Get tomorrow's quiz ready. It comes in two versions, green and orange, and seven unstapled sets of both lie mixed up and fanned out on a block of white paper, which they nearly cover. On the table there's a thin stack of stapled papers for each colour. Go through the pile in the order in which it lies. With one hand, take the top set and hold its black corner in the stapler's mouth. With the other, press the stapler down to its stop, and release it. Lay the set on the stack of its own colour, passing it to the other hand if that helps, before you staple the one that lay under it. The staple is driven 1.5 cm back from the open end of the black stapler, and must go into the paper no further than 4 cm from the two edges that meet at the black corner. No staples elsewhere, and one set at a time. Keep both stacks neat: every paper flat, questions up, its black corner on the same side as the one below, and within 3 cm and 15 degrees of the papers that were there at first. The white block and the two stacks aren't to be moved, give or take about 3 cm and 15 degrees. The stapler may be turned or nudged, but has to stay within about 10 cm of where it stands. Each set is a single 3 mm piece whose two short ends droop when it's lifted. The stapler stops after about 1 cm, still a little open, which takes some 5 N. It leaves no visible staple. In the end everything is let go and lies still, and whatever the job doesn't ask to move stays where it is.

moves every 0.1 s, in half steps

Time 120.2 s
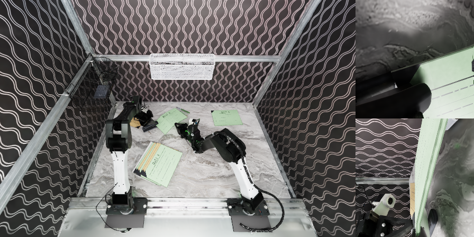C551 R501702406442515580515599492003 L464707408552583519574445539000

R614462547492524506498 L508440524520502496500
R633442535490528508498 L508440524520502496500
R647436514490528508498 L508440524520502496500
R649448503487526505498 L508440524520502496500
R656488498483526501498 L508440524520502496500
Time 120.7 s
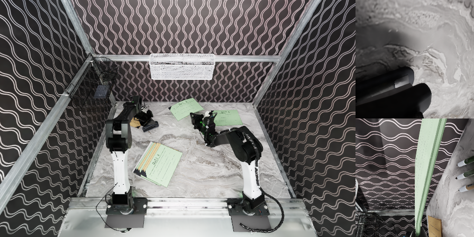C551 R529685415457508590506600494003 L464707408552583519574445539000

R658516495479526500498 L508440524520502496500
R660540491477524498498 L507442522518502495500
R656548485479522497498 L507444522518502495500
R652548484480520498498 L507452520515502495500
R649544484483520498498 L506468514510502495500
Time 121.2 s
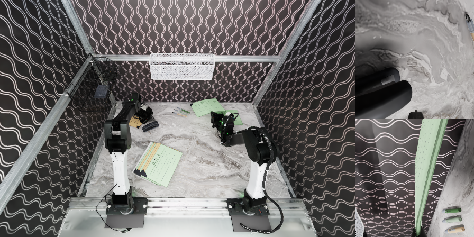C551 R564687417477513596504599488003 L464700411553581525574442534000

R648552486482522499498 L504490504
R647564484482522499498 L501504499
R635574482479522500498 L501510496
R622584481479522500498 L500510497
R577602481477514501498 L498510496
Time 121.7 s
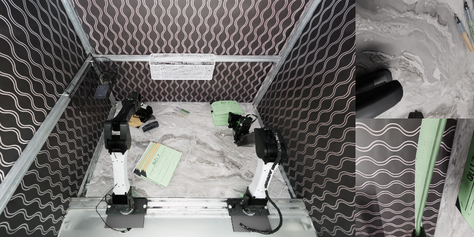C551 R595691418496515599501599485003 L465698411554580526573440533000

R539620481477506501498 L498510496
R509614481480500501498 L498510496
R493596480483498501498 L498510496
R493566480486498501498 L497510497
R495548482489498501498 L497510497
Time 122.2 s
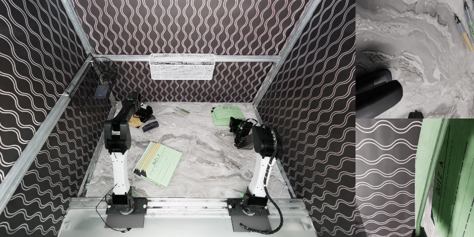C551 R599702418498519598501598481003 L465698411554580526573440533000

R493542480487498499498 L498510496
R495548479486498501498 L500510497
R495552479483498501498 L500510497
R495552479483498501498 L500510497
R496550480483498501498 L500508497
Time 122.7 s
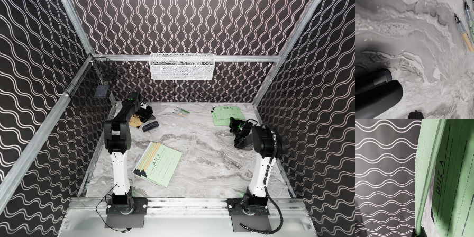C551 R599702417498519598501598481003 L465698411554580526573440533000

R496542486486498501498 L500508497
R498528490490500499498 L500508497
R498514496 L499508499
R500506497 L499506499
L499504499
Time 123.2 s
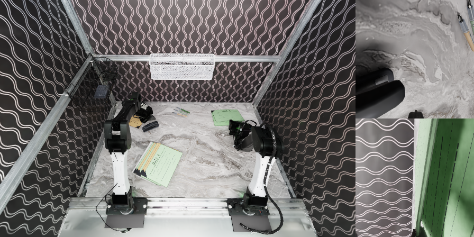C551 R599707415497524597501597476003 L465699411554580525573440534000

hold
hold
hold
hold
R499490501501500501514
R499480501501500501505
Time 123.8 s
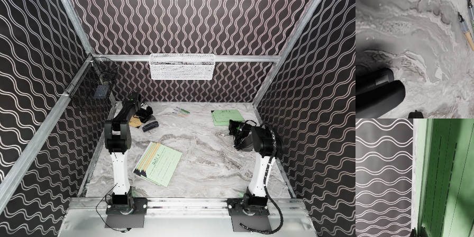C551 R599708415497525597501597475008 L465699411554580525573441534000

R500494500492500500507
R500510497482500499500
R500512500477500498500
R502506504477500498500
R503488497486500498500
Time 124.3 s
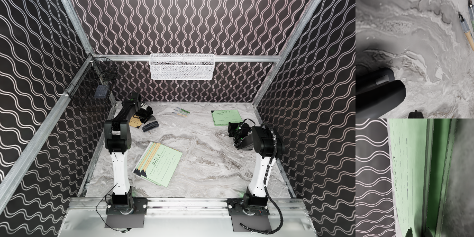C551 R598715413496539592501592461012 L465699411554580525573441534000

R504474487
R491462457501494499500
R478460429504488498500
R439456409507470501510
R404444413514454502510
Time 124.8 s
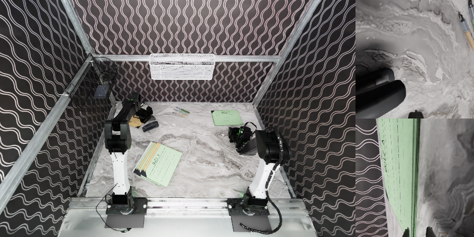C551 R594714399490544589504590456019 L465699411554580525573441534000

R378436417519442503513
R367434417520436502508
R367438414520436502511
R368442410519436503507
R368448404517438505509
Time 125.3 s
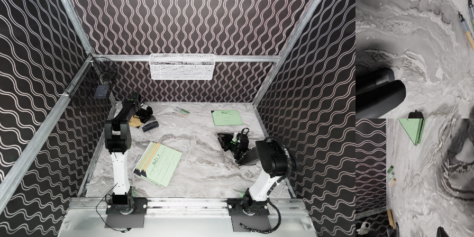C551 R568707380456539581518592465036 L465699411554580525573441534000

R372452400516440506506
R373456396515446508507
R377460394515450508505
R384466392513458509505
R392468393515464511500
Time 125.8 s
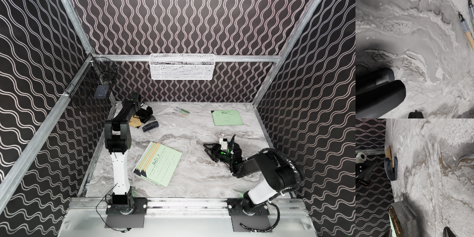C551 R542703357428534560526594478046 L465699411554580525573441534000

R399476397512476511500
R408482405512486511500
R411480408510492512500
R414482411509496514500
R411482419506496517500
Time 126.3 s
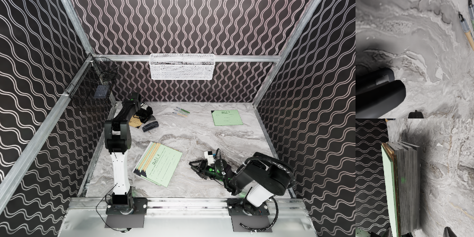C551 R519705330415532542529595487047 L465699411554580525573441534000

R412480428505496518500
R421476471505504518500
R425468508507508522500
R434468537507512522500
R444478541507512520500
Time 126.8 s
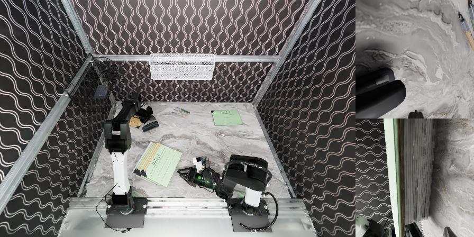C551 R504706323412526540524597491047 L465699411554580525573441534000

R453480533504508517500
R459480527504506517500
R474480520502506513500
R485484513502504510500
R493484510500504508500
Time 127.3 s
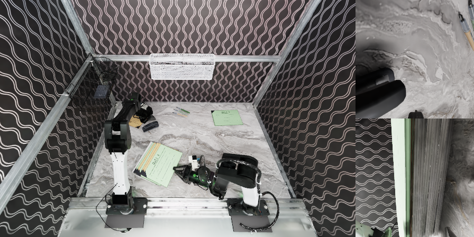C551 R499705326411521541520598492047 L465699411554580525573441534000

R495486509499504507500
R495488509499504507500
R495488509499504507500
R496490507500504506500
R497494506
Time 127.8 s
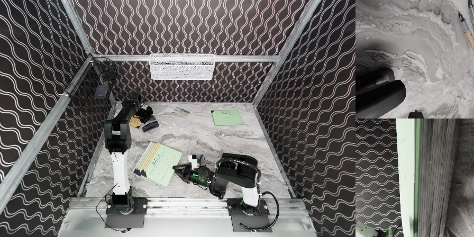C551 R498704327412519543517598492047 L465699411554580525573441534000

R497498503
hold
hold
hold
hold
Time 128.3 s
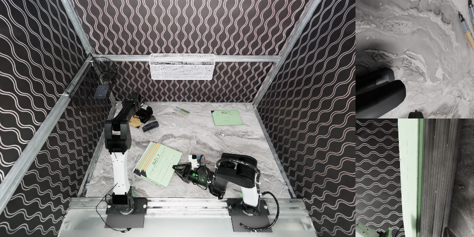C551 R498703327412518544516598492047 L465699411554580525573441534000

R500500497500498500460 L499506499499500501500
R501500499500498500460 L497512494494498503500
R501486499499498499473 L495520493492498506500
R501476499497498494494 L492526490489498506500
R505442507498500496495 L491524492490498505500
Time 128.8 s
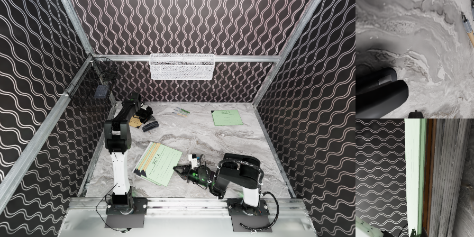C551 R497699328411516544514599493004 L464700410553581524574442535000

R508420515497502494500 L495522493492498503500
R520436559497512494500 L496520496492498503500
R526450599499520499500 L496520496492498503500
R534480639501528501500 L496520496493498502500
R535492648504528504497 L497518497493498502500
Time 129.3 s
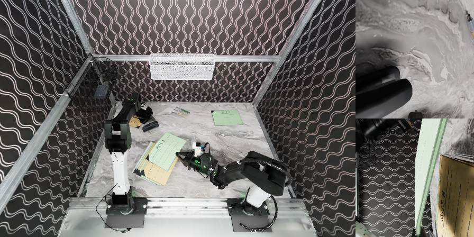C551 R502686345418513556510599493003 L464701410552582523574443536000

R533500651506526505497 L497516497493498502500
R530494651510526507497 L499508499
R530496651510526504497
R531508650507526498497 L500492503
R533518651507526495497 L500494503
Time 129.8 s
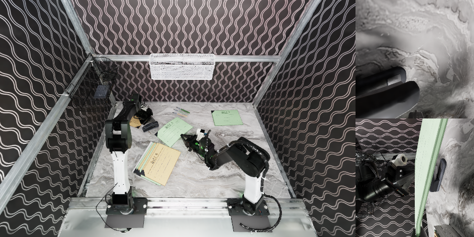C551 R510691378433512573508599491003 L464703409551583521574445537000

R536530651507526493497 L500496503
R531538644504526490497
R526540637502524489497
R501538606499516489497
R478540580497510489498
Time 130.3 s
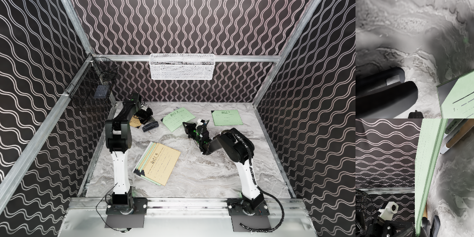C551 R513699405446513583510599491003 L464702410551583521574445538000

R471538547494504489498
R469534526492500490498
R479522511494498492498
R489510506497498494498
R497502506
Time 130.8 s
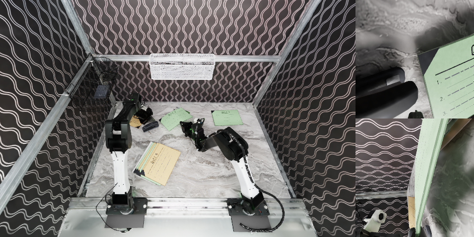C551 R509704409446518582514598487003 L464702410551583521574445538000

R500498506
R500498506
R500496506
R500496506
hold
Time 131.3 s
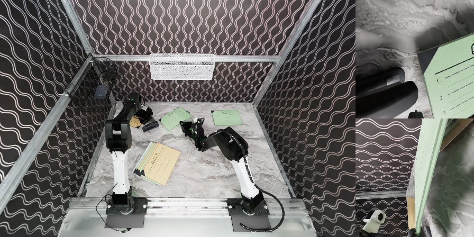C551 R508704410446518582514598488003 L464702410551583521574445538000

hold
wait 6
R493500493499498501498
R484500488497498503498
R475500483499496501498
R465500476499494501498
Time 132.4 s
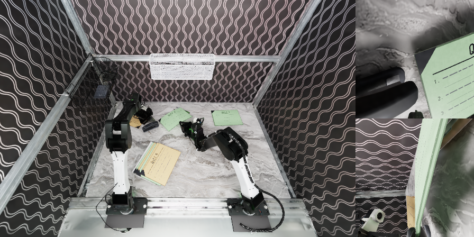C551 R507704409446519582515598488003 L464702410551583521574445538000

R457498469500490500498
R459498471501490499498
R466500475501492499498
R469500477501492499498
R479500484
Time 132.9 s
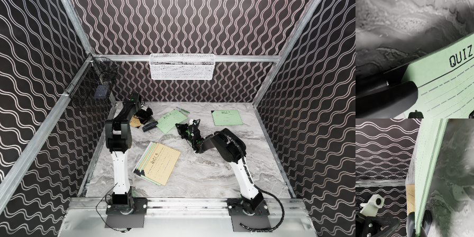C551 R501704404441519579516598489003 L464702410551583521574445538000

R485500489
R493498493
R494498495
R496498496
R496498496
R496498496
R496498496
R497498497
hold
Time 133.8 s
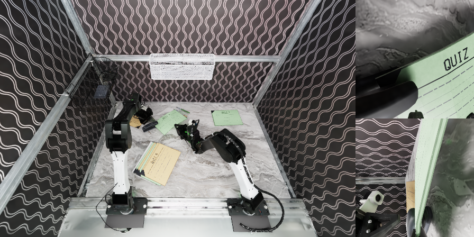C551 R499704403441519578517598489003 L464702410551583521574445538000

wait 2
L500512497
L500524497496500499500
L500538494493500499500
L501552490489500501500
L501552490489500501500
L499546489490500499500
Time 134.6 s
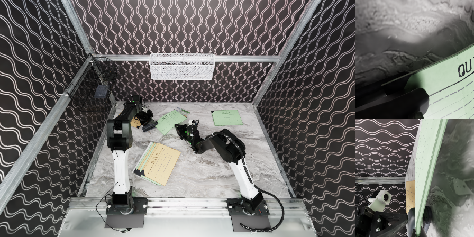C551 R499704403441519578517598489003 L464707409552584518574446539000

L499536489492500500500
L498534487492500500500
L498532487492500500500
L498532487493500502500
L498532487493500502500
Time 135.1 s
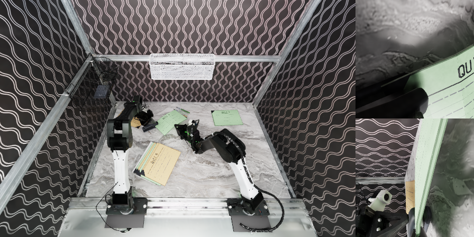C551 R499704403441519578517598489003 L464708409552583518574445539000

L498532487492500500500
L498530487490500502500
L498528487492500503500
R500496500 L496522486492500503500
R500492500 L495518487492500503500
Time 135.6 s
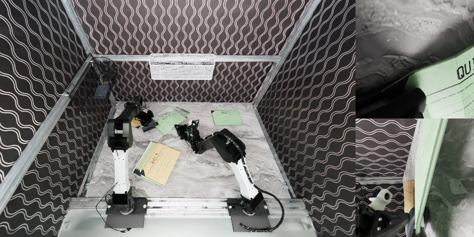C551 R499705403441520578518598488003 L464709410553583518573444539000

R499492501 L495516487492500503500
R499492501 L495516487494500503500
R499492501 L495516490494500503500
R499492501 L495516490494500503500
R499492501 L494516489493500505500
R499492501 L494516489493500505500
R500492500 L494516489493500505500
R500492500 L494516489493500505500
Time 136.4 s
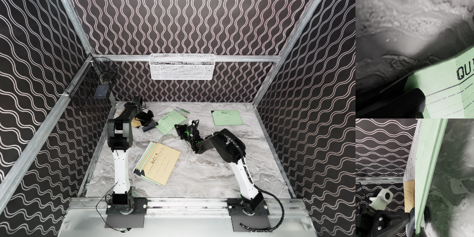C551 R499705403441520578518598488003 L465709410554582518573444539000

R500494500 L494516489493500505500
R500496500 L494516489493500505500
L494516489493500505500
L494516489493500505500
L494516489493500505500
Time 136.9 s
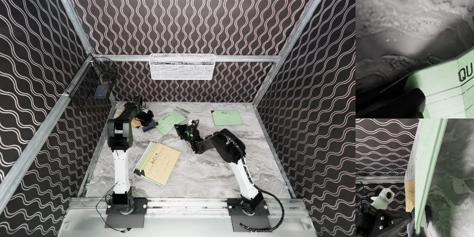C551 R499705403440519578517598489003 L465709410554582518573444539000

L494514489493500505500
L494514489493500505500
L494516489493500505500
L495486493500500503500
L496458499509500502500
L499432504516500501500
L502404510524500500500
R510502509499504499498 L503396511525502499500
R522508515496506499498 L504394514527502497500
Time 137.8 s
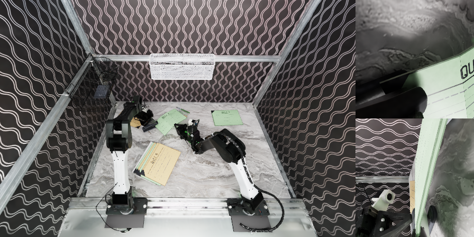C551 R499703403440516578515599492003 L464706409553583520574444538000

R550494534494512500498 L505424515521502498500
R576478550493520505498 L505444515517502496500
R613456551493526505498 L505440518517502496500
R634436540493528505498 L504440520518502498500
R646432524492528503498 L504440520518502498500
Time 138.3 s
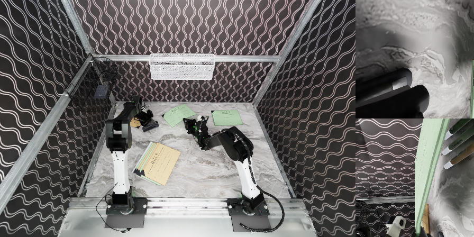C551 R517694412450512586509599491003 L464707408552583519574444539000

R647442517490528502498 L505440518518502498500
R651474510486528501498 L504440520518502498500
R655504505481526497498 L505440518518502498500
R656526501480524495498 L505440518517502496500
R654532500480524495498 L505442518517502496500
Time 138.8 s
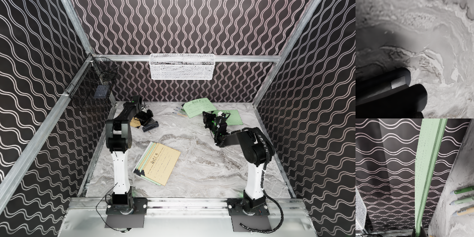C551 R550685415470510595504599490003 L464705409552583520574444538000

R651534497483522495498 L505448518517502496500
R647532496484520497498 L505460515513502498500
R647546496481522497498 L503478511508502497500
R646558497480522498498 L505496507
R633564496480522498498 L504504501
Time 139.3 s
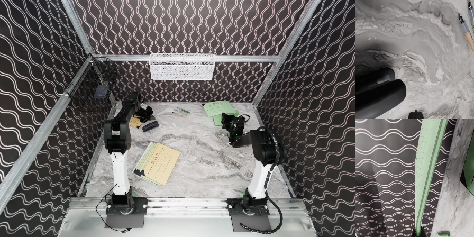C551 R584689416489515598502599485003 L464699411553581526573441534000

R622572497480522498498 L503506500
R578590495480514498498 L500508500
R541608494479506500498 L500508500
R511602494480500498498 L501508499
R498586493484498499498 L500508497
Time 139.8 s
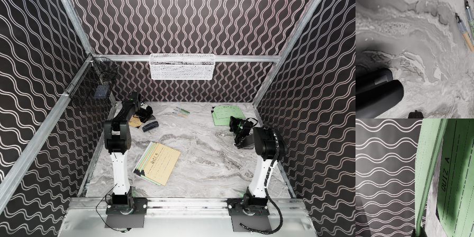C551 R598700416499520598500598480003 L465698411554580526573440533000

R497558494489498498498 L500508497
R498544493489498498498 L499508499
R498538493489498498498 L500508497
R498540493487498499498 L500508497
R497542492486498498498 L500508497
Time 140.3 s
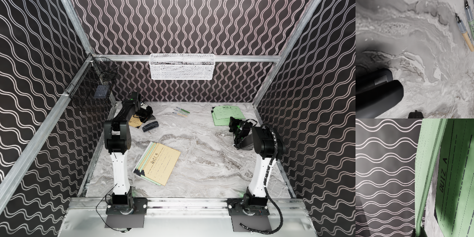C551 R598700416499518598500598482003 L465698411554580526573440533000

R497544492484498499498 L500508497
R497544492484498499498 L500508497
R498538493486498498498 L500508497
R498528493490498499498 L500508497
R498516496493500499498 L499506499
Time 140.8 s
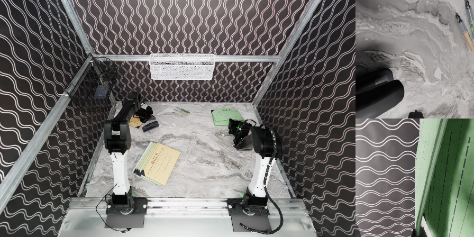C551 R598705415498524597501597476003 L465699411554580526573440533000

R500506497 L499506499
L500504500
L500504500
R501496501 L500504500
R501496501 L500504500
R501496501 L500504500
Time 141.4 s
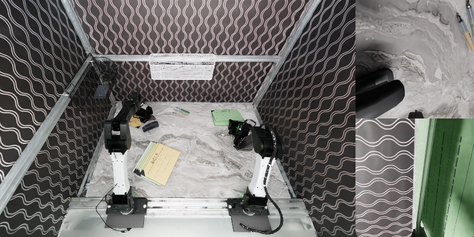C551 R598706415498525597501597475003 L465699411554580526573440533000

R500496500
R500496500
R500496500
R500496500
R500496500
R500486503503500500514
R500478503
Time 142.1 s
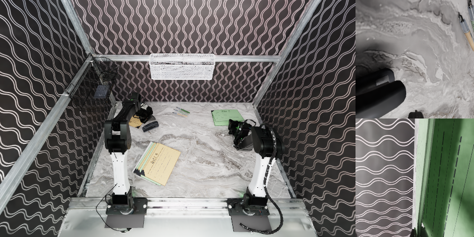C551 R598706415498525597501597475010 L465699411554580525573441533000

R500494500492500500507
R501510499483500501500
R500518500476500500500
R500520503474500498500
R501504493483500498500
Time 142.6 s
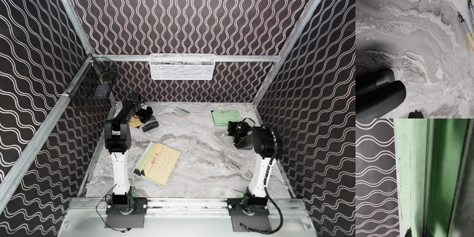C551 R598712414497537593501593463013 L465699411554580525573441533000

R502488483491500498500
R491474451499496499500
R478472423501490499500
R444468404504476498509
R413456405511464499509
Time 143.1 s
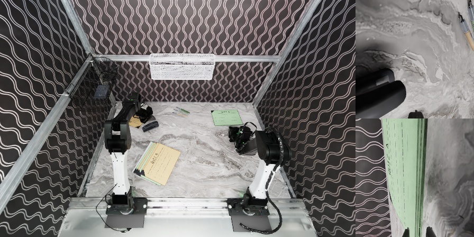C551 R594712399493543590503590457019 L465699411554580525573441533000

R385450406516452501513
R372446408517446502509
R372450406517446502512
R372452403516446503508
R372458400516448503509
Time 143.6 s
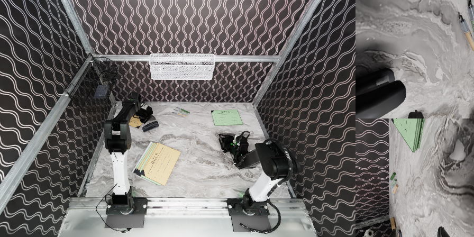C551 R570706378463538585515593465038 L465699411554580525573441533000

R373462398514450505506
R375468397513452506507
R379470395513454506500
R380474397512458508500
R385476398510462509500
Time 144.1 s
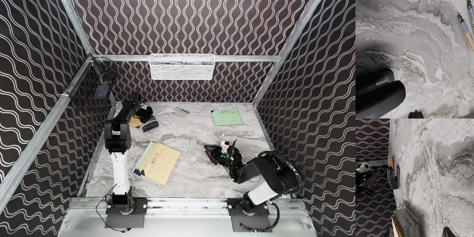C551 R543703355435533568523595477045 L465699411554580525573440533000

R388488401508466510500
R395496405505472507500
R395498407503476508500
R397498409503478508500
R400494423503482511500
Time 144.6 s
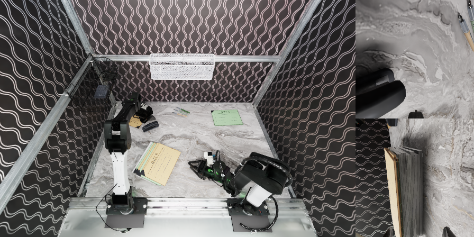C551 R518705331417531546527595485045 L465699411554580525573440533000

R399490438506486514500
R410482477506494517500
R421480504508500518500
R436482526506506517500
R442488534505506515500
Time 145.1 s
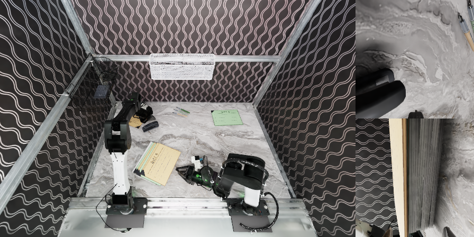C551 R502705326412524541522597491045 L465699411554580525573440533000

R450492528502506513500
R460494523502504510500
R475494515500504508500
R485496508500502506500
R493498505
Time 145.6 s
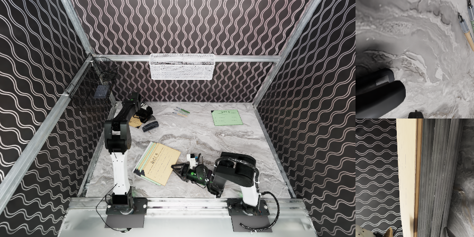C551 R496704329411519542518598493045 L465699411554580525573440533000

R494498503
R494498503
R494500503
R496500502
hold
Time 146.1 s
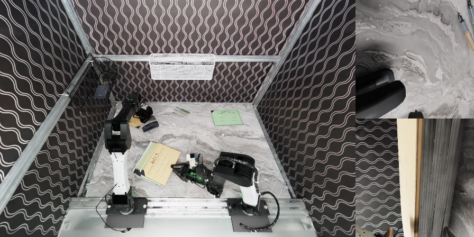C551 R495704329411519542517598493045 L465699411554580525573440533000

hold
hold
hold
hold
hold
R500502500500500500460 L497506497496498502500
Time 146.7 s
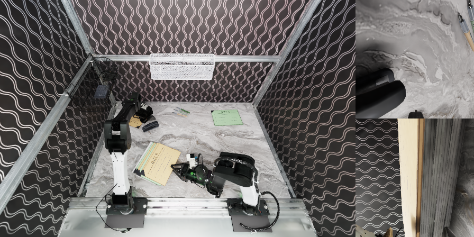C551 R495704329411518543516598492035 L465699411554580525573441533000

R500500500500500500460 L497512494494498503500
R500486500499500499475 L494520492490498505500
R501474499498500496495 L491528492489498506500
R505442507498502496500 L493524493490498505500
R508416515 L494518492493498505500
